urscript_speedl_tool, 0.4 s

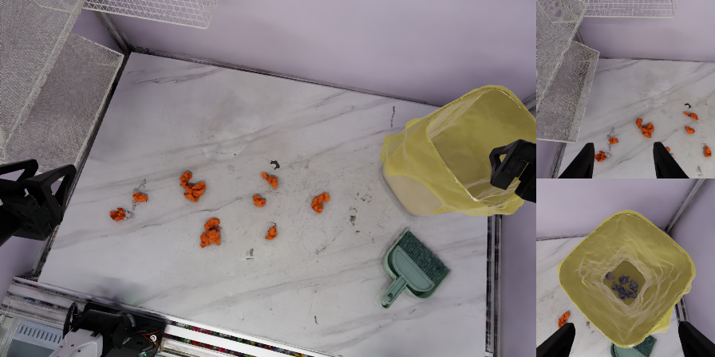R 387 410 131, 19 79 59, 95 -1 -30, 92. L -303 381 114, 13 59 79, 99 1 -16, 47. Camera 770, 0 97 26, 100 0 0

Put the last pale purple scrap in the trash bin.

speedl(in_tool([-0.002, 0.001, 0.000, 0.00, 0.00, 0.00]), a=5) # right
rq_move(1) # right
speedl(in_tool([0.000, 0.000, 0.000, 0.00, 0.00, 0.00]), a=5) # left
rq_move(127) # left
